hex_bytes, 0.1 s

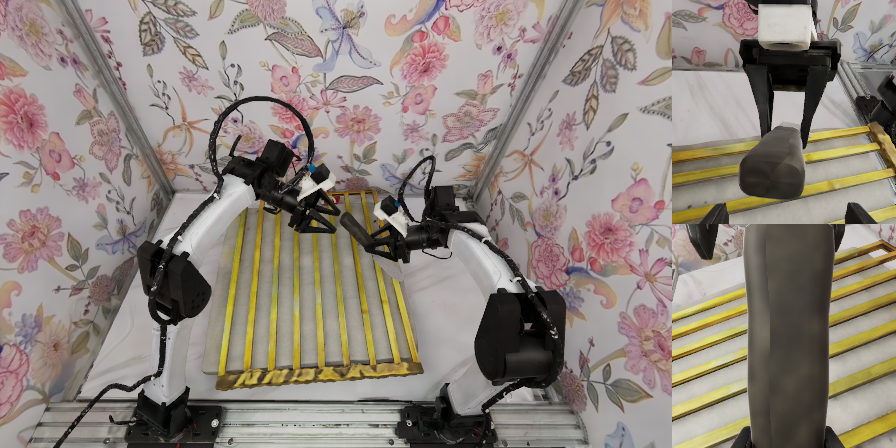R 94 604 465, -89 42 15, 24 17 96, 31. L -2 545 488, 89 40 -20, -15 -16 -98, 63. Camera 842, 1 75 66, 100 -1 0

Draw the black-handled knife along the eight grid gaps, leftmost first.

7FC7FD7FE800800800FFF8038017FB8008008004DB
